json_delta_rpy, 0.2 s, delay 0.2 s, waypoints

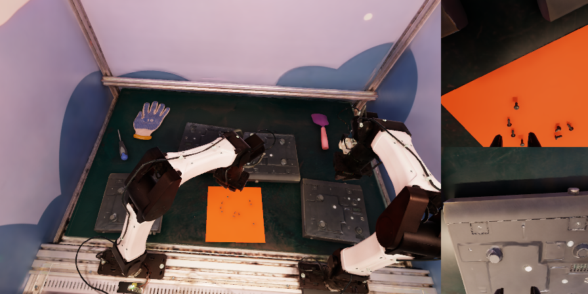R 285 -340 142, -1 1 -100, -12 -99 0, 19. L 255 18 72, -2 2 -100, -42 -91 -1, 20. Camera -92 43 851, 55 2 -84, 6 -100 2

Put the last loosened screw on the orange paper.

{"right": {"position": {"x": 0.5, "y": -0.1, "z": 0.6}, "rotation": {"roll": 0.0, "pitch": -0.3, "yaw": 0.2}, "grip": 0.20}, "left": {"position": {"x": 78.4, "y": 30.5, "z": 20.6}, "rotation": {"roll": -0.6, "pitch": -0.1, "yaw": -6.0}}}
